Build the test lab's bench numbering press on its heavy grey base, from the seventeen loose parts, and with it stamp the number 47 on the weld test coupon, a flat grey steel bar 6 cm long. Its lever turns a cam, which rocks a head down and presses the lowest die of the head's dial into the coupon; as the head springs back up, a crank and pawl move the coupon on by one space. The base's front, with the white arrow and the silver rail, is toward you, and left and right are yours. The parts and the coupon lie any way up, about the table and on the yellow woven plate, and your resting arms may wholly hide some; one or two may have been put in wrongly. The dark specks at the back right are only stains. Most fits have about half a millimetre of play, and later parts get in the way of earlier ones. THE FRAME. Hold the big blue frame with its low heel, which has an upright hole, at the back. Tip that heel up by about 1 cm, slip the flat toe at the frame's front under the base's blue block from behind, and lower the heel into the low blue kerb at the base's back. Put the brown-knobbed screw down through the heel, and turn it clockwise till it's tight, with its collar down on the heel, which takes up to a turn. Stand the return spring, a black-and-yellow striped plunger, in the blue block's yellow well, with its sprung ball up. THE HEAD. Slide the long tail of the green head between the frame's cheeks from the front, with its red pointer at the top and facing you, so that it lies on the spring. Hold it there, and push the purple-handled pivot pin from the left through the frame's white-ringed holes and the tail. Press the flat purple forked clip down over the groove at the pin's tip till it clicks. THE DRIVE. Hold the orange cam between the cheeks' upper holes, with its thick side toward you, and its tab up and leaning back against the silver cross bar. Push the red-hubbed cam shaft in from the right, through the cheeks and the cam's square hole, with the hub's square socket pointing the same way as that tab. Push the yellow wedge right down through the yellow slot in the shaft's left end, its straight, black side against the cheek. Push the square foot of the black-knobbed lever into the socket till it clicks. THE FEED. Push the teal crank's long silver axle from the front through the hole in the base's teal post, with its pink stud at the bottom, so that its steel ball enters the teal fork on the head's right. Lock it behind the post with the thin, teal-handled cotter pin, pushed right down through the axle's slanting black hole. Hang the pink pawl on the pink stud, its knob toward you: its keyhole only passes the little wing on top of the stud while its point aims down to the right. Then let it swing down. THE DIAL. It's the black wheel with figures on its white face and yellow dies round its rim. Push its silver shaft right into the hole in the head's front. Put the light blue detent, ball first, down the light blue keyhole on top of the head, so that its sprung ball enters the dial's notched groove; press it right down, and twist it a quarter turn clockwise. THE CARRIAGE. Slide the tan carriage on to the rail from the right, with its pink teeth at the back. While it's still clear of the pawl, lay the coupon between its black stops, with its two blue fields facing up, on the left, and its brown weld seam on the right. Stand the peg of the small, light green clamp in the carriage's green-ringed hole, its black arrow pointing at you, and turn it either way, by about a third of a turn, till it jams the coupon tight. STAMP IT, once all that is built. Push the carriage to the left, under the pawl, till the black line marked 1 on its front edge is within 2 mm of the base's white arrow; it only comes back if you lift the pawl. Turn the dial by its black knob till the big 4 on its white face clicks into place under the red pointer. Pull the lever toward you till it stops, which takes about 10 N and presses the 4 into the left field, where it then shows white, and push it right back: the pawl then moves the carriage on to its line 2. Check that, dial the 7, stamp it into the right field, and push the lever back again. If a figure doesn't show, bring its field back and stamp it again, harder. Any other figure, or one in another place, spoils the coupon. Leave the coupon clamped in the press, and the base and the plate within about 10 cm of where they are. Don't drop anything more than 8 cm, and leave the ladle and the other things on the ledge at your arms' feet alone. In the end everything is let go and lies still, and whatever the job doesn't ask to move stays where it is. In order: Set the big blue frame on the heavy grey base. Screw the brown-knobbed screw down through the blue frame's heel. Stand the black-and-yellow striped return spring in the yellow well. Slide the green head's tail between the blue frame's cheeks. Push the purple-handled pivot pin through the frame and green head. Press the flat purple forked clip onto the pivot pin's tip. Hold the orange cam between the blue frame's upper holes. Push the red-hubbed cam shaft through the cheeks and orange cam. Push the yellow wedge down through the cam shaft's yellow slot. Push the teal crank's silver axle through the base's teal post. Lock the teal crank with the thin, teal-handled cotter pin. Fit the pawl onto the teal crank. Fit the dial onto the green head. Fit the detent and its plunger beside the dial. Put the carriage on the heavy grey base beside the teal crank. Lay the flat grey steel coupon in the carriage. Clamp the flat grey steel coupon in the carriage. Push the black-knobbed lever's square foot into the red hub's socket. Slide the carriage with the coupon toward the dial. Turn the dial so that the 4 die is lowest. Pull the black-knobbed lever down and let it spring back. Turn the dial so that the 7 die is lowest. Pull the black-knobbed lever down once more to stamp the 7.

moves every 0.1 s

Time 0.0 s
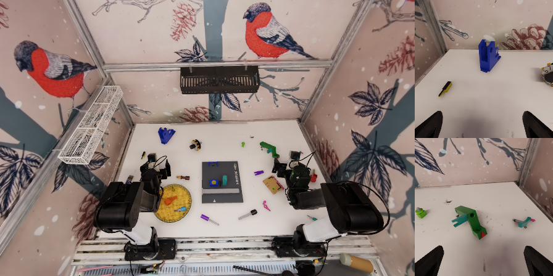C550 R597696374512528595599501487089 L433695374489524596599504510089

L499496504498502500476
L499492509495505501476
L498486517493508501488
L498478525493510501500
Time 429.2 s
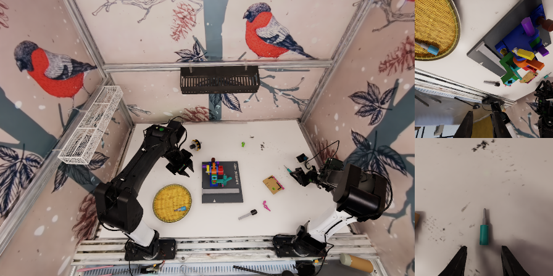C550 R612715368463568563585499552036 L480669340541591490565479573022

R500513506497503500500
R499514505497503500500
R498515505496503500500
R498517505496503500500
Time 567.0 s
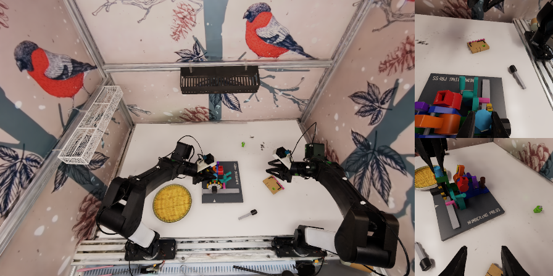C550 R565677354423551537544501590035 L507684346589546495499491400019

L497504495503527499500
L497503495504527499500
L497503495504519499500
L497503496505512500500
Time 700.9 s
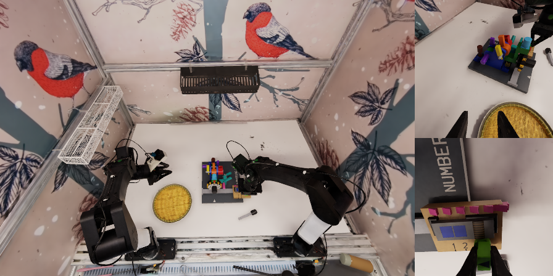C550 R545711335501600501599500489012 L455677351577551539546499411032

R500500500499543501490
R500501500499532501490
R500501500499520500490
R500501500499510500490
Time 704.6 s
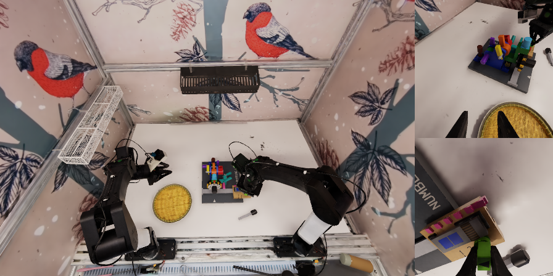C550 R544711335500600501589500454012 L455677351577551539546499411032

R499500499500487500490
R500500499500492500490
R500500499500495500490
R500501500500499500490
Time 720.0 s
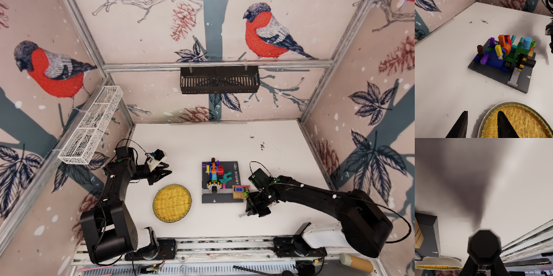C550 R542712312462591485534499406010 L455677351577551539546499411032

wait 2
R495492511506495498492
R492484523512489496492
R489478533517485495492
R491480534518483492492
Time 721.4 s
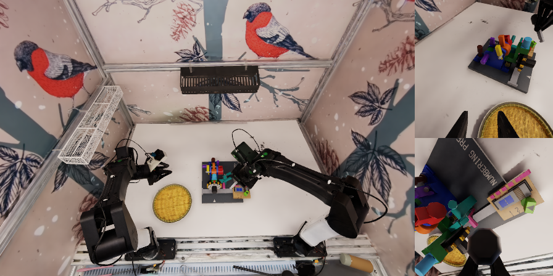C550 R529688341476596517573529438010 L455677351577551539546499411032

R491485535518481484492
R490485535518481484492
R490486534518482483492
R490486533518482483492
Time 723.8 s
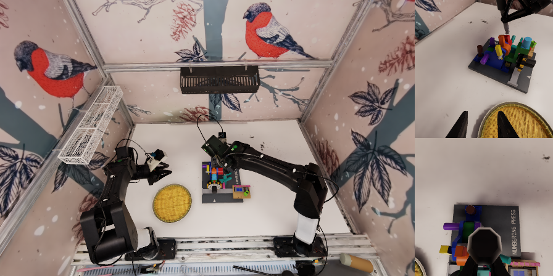C550 R514679365498582557600501502010 L455677351577551539546499411032

R498503506505502499492
R498503506505501499492
R499504505504501499492
R500504504
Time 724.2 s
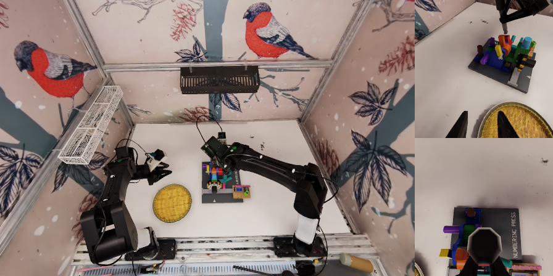C550 R514679366499580560600501501010 L455677351577551539546499411032

R500502503
R499502502
R500503500
R500503499
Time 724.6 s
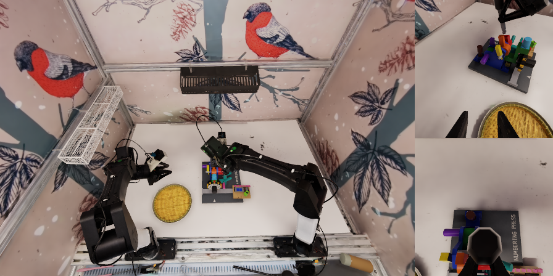C550 R514679367499579561600501501010 L455677351577551539546499411032

R500503499
hold
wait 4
R500503497
R500505496501501500492
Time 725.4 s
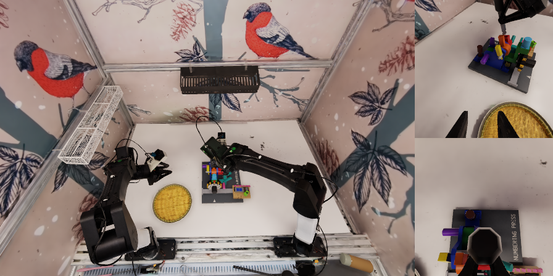C550 R514681367500579561600500501010 L455677351577551539546499411032

R500505496
hold
R499495502502502502492
R500494502502502502492
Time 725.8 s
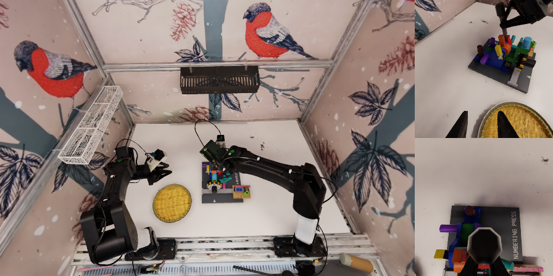C550 R514683365500580560600498502010 L455677351577551539546499411032

R500494502502502502492
R500494502502502502492
R500495501
R500495501
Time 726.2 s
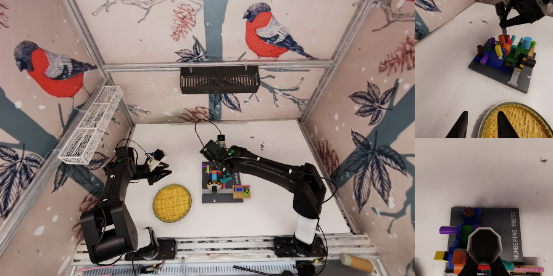C550 R514682366501579561600499500010 L455677351577551539546499411032

R500496500
R500496500
R500496500
R500497500
R500497500
R500497500
R500497500
R500497500
R500497500
R500497500
R500497500
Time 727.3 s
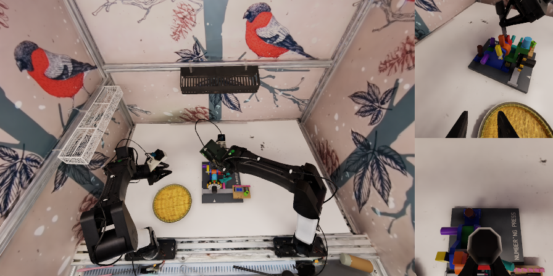C550 R514682366500579562600500500010 L455677351577551539546499411032

hold
hold
hold
R500501499500500500504
R500502499
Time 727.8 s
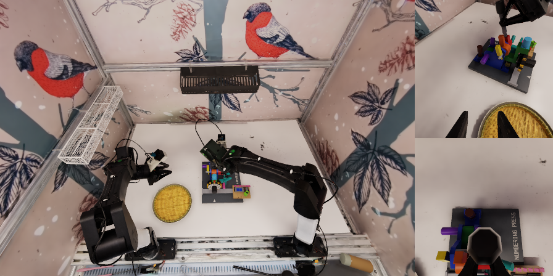C550 R514681366500579562600500500010 L455677351577551539546499411032

R500504498
R500506498
R501506498
R501505498
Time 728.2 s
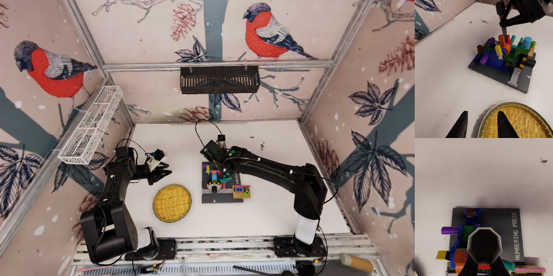C550 R514682366500578562600500500010 L455677351577551539546499411032

R501504499
R501503499
R501503499
R501503499
R501502499
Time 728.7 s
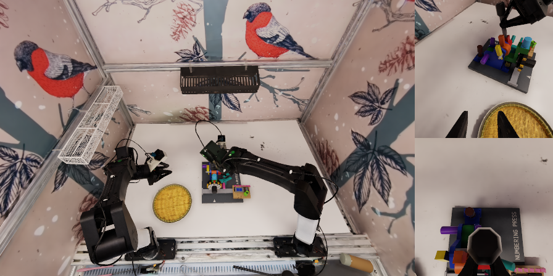C550 R514683366500579562600500500010 L455677351577551539546499411032

hold
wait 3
R500502499
R500504498
R500507498498500500500
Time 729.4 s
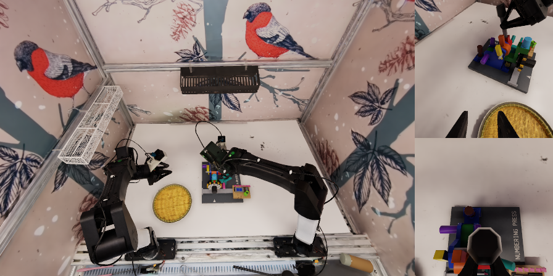C550 R514683365500579562600500500010 L455677351577551539546499411032

R500508498
R499509497
R499511496
R499511496
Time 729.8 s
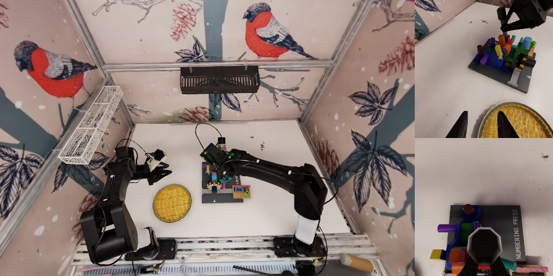C550 R514685364500579562600500499010 L455677351577551539546499411032

R499511496
R499511496
R499514494
R499514495497499499500
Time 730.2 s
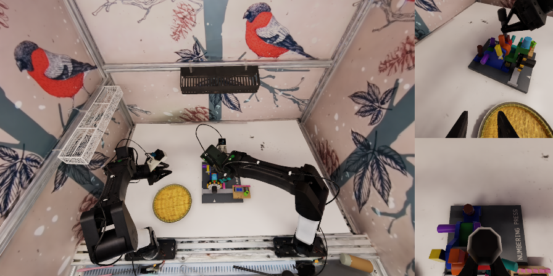C550 R514686364500578563600501499010 L455677351577551539546499411032

R499513495496499499500
R499511496496499499500
R499510497496499499500
R499510496496499499500
R499510497496499499500
R499510497496499499500
R499510497496499499500
R499510497496499499500
R499509497496499499500
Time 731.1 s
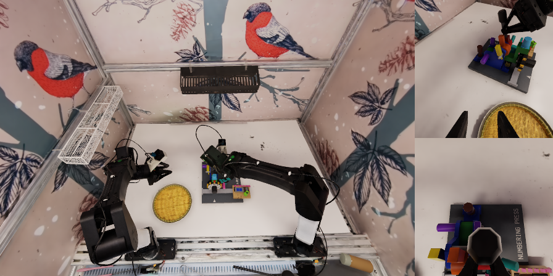C550 R514687364500578562600501499010 L455677351577551539546499411032

R500509497497499499500
R500507497497499498500
R500506497
R500506498
R500505498
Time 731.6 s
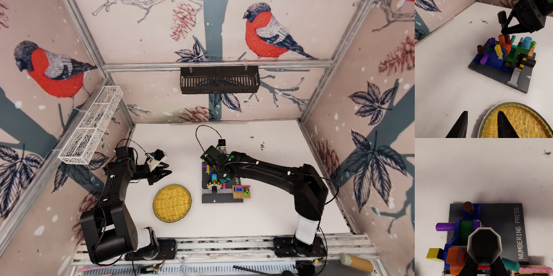C550 R514687364500579562600501499010 L455677351577551539546499411032

R500503499499499499490
R500501499
R500502499500500500514
R500502499500500500513
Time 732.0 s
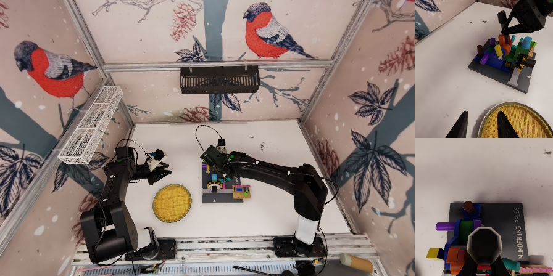C550 R514688363499580560600501500016 L455677351577551539546499411032

R500502499500500500510
R502496502
R502492503503501501500
R502493503503501500500
R502486499503501501500
R502480494503501501500
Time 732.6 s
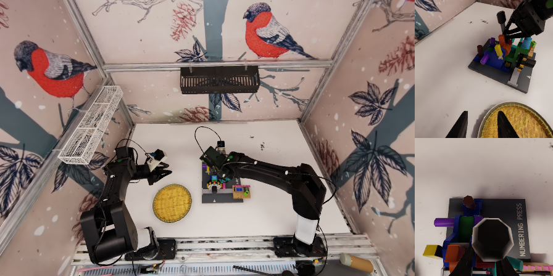C550 R513690362500581559600500500022 L455677351577551539546499411032

R502475490503501501500
R503469486503501501500
R506469488505493502485
R509470492507486504485
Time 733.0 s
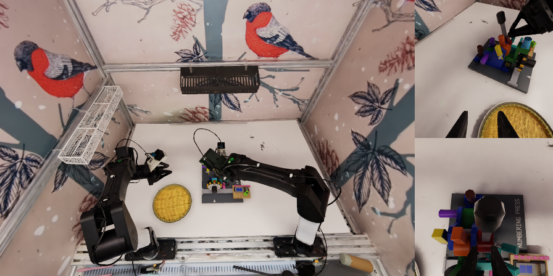C550 R513687358499581558600500501013 L455677351577551539546499411032

R514474494509480505493
R512475497509475507500
R512477500510473509500
R512478500511471510500
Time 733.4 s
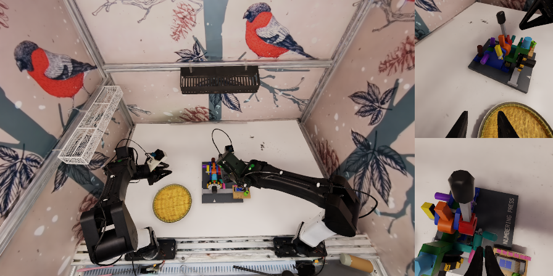C550 R524685353484579559597502523002 L455677351577551539546499411032

R513480498512470510500
R513481496512468510500
R513484496513468510500
R514486495513467510500
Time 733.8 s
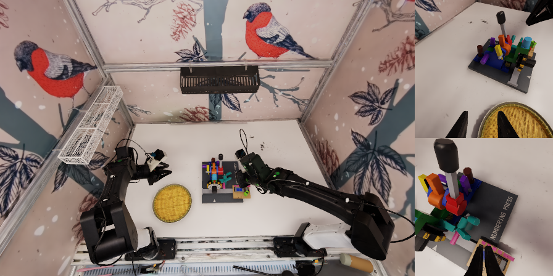C550 R534687350466576555588507546002 L455677351577551539546499411032

R513489494513468510500
R512490494514468510500
R510492493514468510500
R510494493514468509500
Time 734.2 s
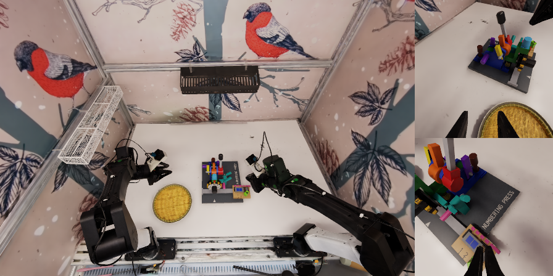C550 R545691347450572548575510565002 L455677351577551539546499411032

R508497492514467509500
R508501491515467509500
R507506490515466509500
R507511490515465509500
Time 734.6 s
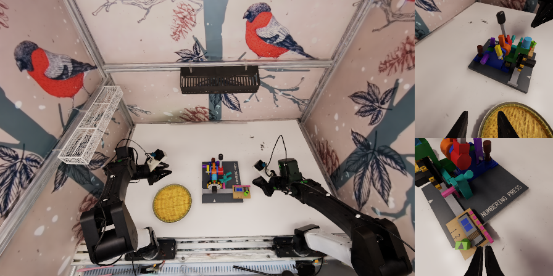C550 R552698345436567537558511581002 L455677351577551539546499411032

R504517491514465509500
R502519491514467510500
R497508493514473509500
R495505496514477509500
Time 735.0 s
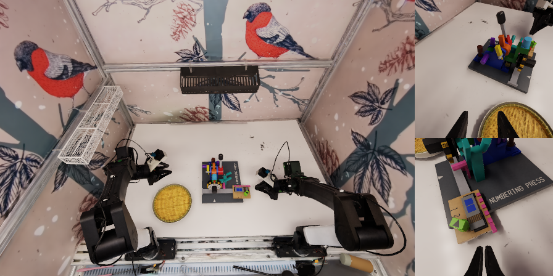C550 R555707342425563522536511592002 L455677351577551539546499411032

R494504498514480508500
R496508499511483508500
R497505501510485507500
R497498504510488507500
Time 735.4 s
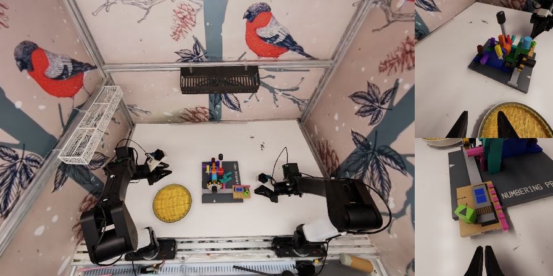C550 R555713340421560514523508597002 L455677351577551539546499411032

R494495507509492506500
R492493507507494506500
R490495507506496506500
R490497506505497506500
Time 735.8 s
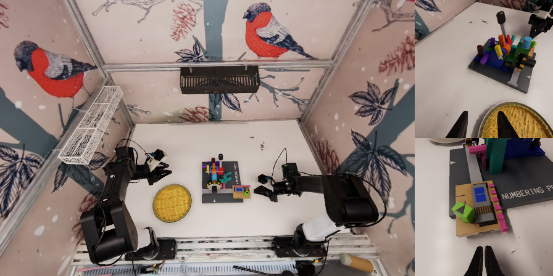C550 R555714341420559513520504598002 L455677351577551539546499411032

R489498505504497506500
R490498503502498506500
R491497501501499505500
R493495501500499505500
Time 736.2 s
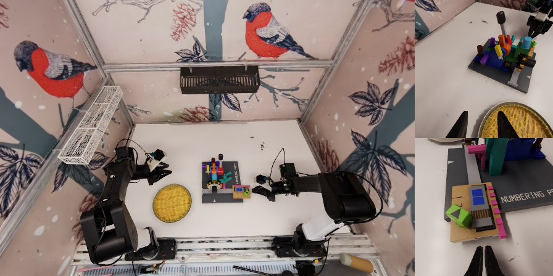C550 R553716342420558514518501598002 L455677351577551539546499411032

R494494500500499505500
R496494501500499505500
R496494500500499505500
R496494500500498505500
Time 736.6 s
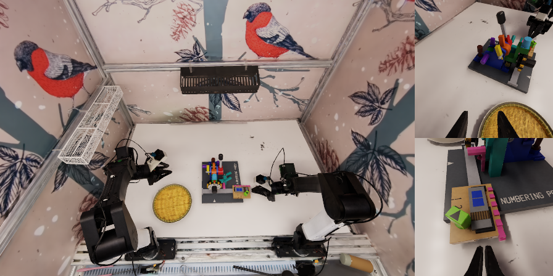C550 R552715342419557515518501598002 L455677351577551539546499411032

R496495499499499504500
R497496500500499503500
R498497501
R499498501
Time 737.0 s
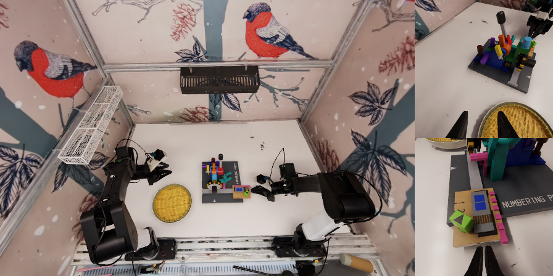C550 R551714342417555513517502598002 L455677351577551539546499411032

R500499502
hold
hold
R500499502
R500499502
R501499502
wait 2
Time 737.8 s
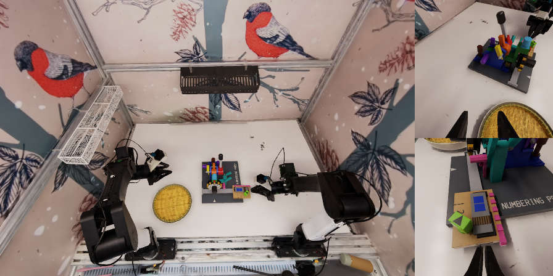C550 R551714342417554513517502599002 L455677351577551539546499411032

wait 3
R497500499
R494500499
R492499500500499500500
R491500500
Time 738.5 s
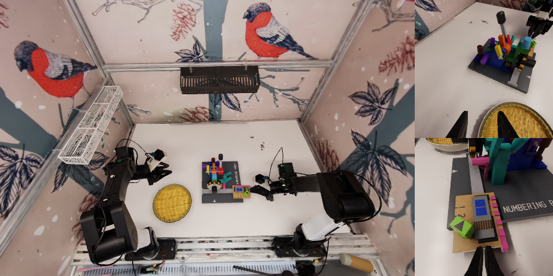C550 R550714342417554512516501599002 L455677351577551539546499411032

R492500501
R493500501
R493501501
R492502501
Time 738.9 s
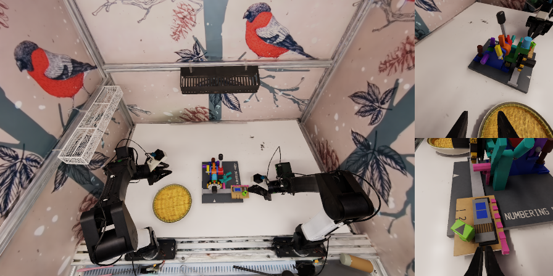C550 R547713342416553511514502599002 L455677351577551539546499411032

R493503501
R494504501500503498500
R495505500500503498500
R496505499500503497500
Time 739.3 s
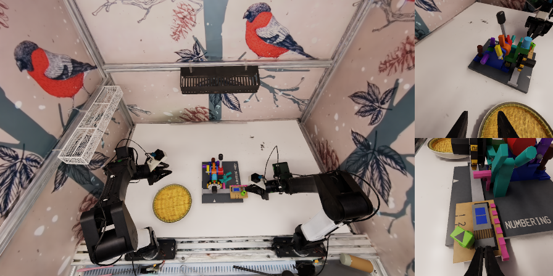C550 R544712343415551511514501599002 L455677351577551539546499411032

R495506499499503497500
R495506500499503497500
R496506500499503497500
R496506500500504497500
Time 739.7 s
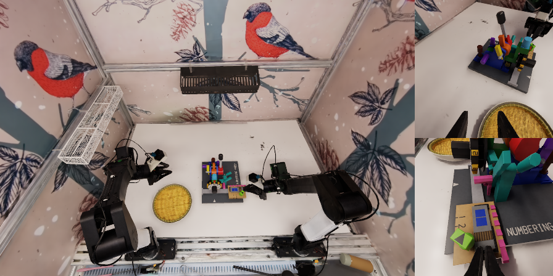C550 R541712343415551511513501599002 L455677351577551539546499411032

R495507500500504497500
R495507499500504497500
R495507500499504496500
R496507501499504496500
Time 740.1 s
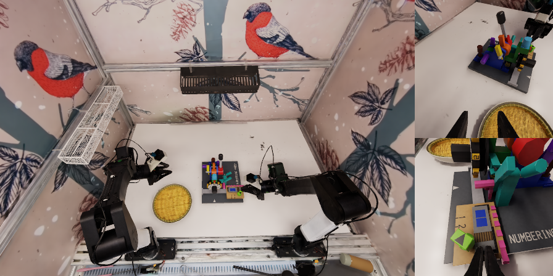C550 R539712343415551511514501599002 L455677351577551539546499411032

R496507501499503496500
R496507501500503497500
R495507502500504497500
R495507502500504497500
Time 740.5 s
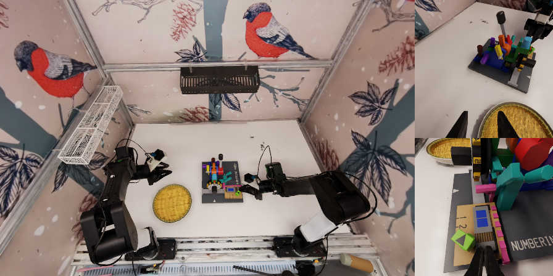C550 R536712343415551511513501599002 L455677351577551539546499411032

R495507502500504497500
R496508502499504497500
R496508502499504497500
R496508502499504497500
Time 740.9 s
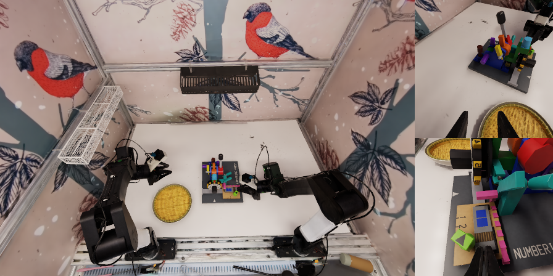C550 R534712342415552511514501599002 L455677351577551539546499411032

R495508503500504496500
R497507504500504496500
R499507504500504497500
R502507504500504497500
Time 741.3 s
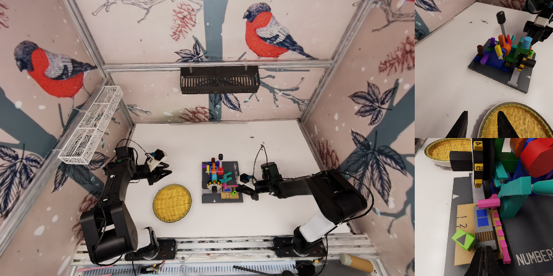C550 R532712342415552511514501599002 L455677351577551539546499411032

R502507504500504497500
R502507504500504497500
R502507504500504497500
R503507503501504497500
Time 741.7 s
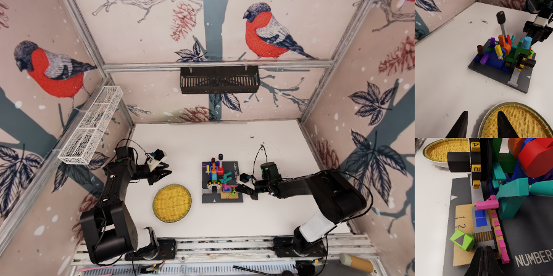C550 R532712343415552512515501599002 L455677351577551539546499411032

R503507502500503497500
R504507501500503497500
R504507500499502497500
R504507499499502497500
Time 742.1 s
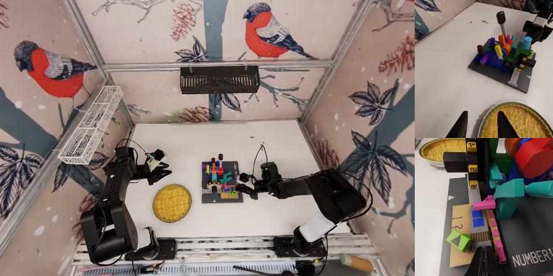C550 R532712344416552514516500599002 L455677351577551539546499411032

R503506498499501497500
R503506498499501497500
R507503499499500499500
R511499499500500500500
R513502495
R511504490499499499500
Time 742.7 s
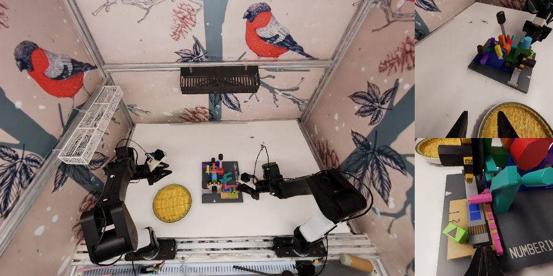C550 R534713344417553515518501598002 L455677351577551539546499411032

R507502487499498499500
R504499489
R504498489
R503499488
